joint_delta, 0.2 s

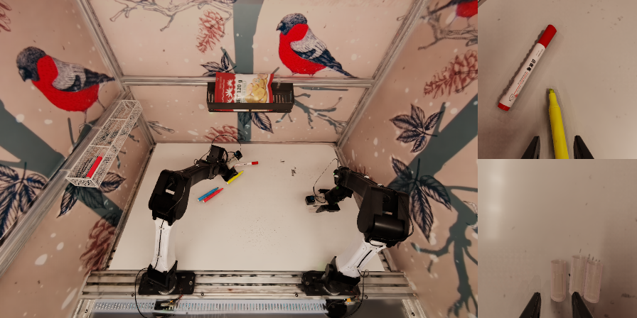R joints -14 105 65 -54 -18 -114, 298 -325 37, -2 32 -95, 99 15 3, 27. L joints -19 124 85 -12 23 28, 486 64 62, 41 -55 -73, -82 -57 -3, 28. Camera -100 46 874, 64 0 -77, 0 -100 1

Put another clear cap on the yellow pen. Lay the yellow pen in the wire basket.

R498498503498501496499 L490467444571454397499
